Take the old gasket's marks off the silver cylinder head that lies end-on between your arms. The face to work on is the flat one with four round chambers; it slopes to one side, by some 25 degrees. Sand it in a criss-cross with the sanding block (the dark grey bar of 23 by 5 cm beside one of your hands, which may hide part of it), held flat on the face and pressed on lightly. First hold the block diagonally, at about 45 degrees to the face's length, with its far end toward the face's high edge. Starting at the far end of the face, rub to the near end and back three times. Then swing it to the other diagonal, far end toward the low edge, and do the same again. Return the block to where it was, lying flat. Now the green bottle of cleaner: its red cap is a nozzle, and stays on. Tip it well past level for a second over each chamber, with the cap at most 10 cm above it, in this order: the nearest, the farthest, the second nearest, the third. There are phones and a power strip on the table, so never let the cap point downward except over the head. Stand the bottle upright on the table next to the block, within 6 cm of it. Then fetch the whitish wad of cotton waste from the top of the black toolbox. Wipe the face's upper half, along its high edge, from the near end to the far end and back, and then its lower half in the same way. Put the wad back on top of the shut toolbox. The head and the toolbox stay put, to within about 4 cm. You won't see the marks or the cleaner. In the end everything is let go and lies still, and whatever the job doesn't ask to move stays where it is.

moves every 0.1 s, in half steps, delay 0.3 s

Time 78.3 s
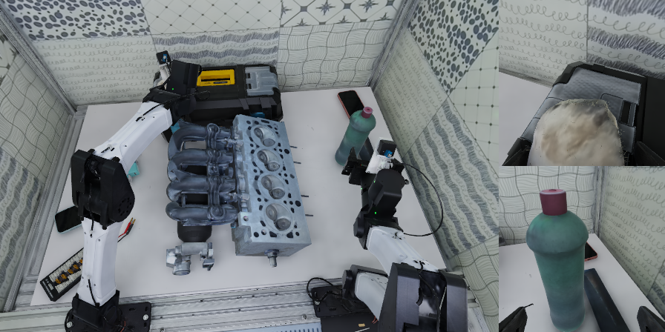C558 R581668368522516596597501478087 L439661423462549579590501543077

L500500498500500500494
L500500498500500500494
L500500498500500500494
L500502498500500500494
L500502498500500500494
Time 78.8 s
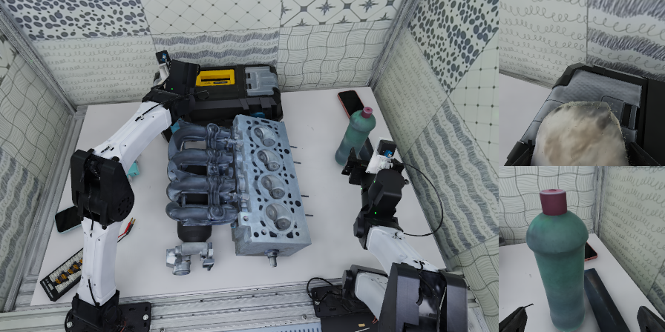C558 R581668368522516596597501478087 L439660423462549579590501543067

L500502498500500500494
L500502498500500500494
L500502498500500500494
L500500498500500500494
L500498498500500500495
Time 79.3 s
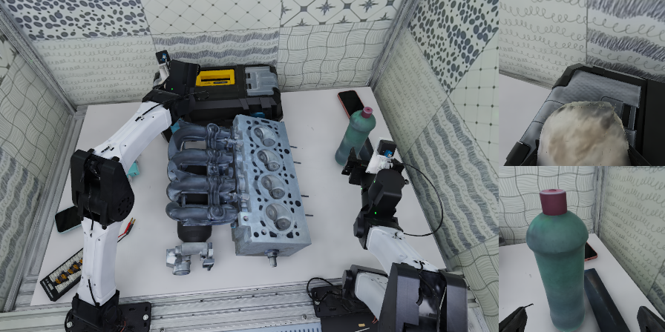C558 R581668368522516596597501478087 L439660423462548579590501543057

L500498498500500500495
L498496498500500500507
L500496498
hold
L498496498
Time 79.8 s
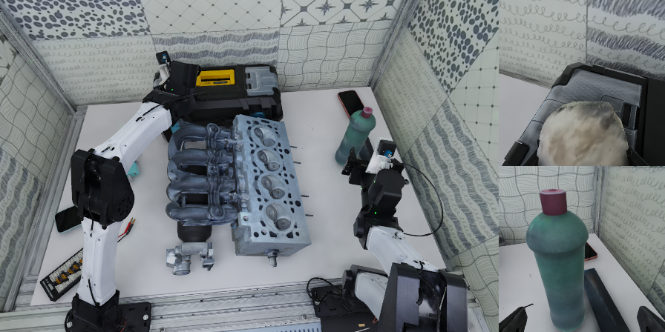C558 R581668368522516596597501478087 L439661423462548579590501543055

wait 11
L500484498498502502504
L500470498
L502430496496510504500
L506392496498516504500
L535386467498528506500
L559406434493536509500
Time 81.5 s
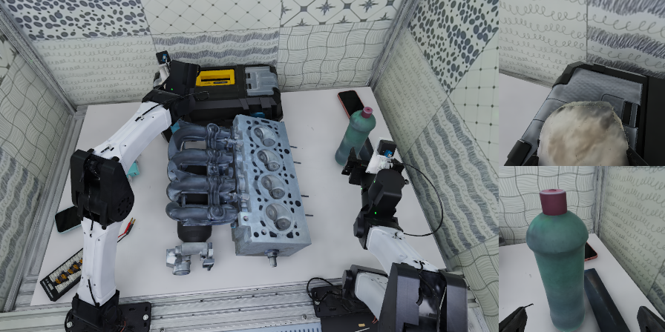C558 R581668368522516596597501478087 L439660423463550578591503542055

L586452396487544515500
L614474383489548513500
L626492378491550513500
L623492387495548510500
L615490395499546508500
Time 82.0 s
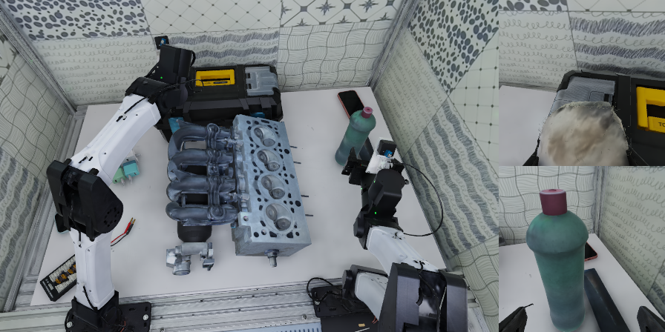C558 R581668368522516596597501478087 L445645411474553581596510525055

L613486395500544506500
L613484393500544506500
L615484389500544506500
L611492384495542508500
L608500382493542509500
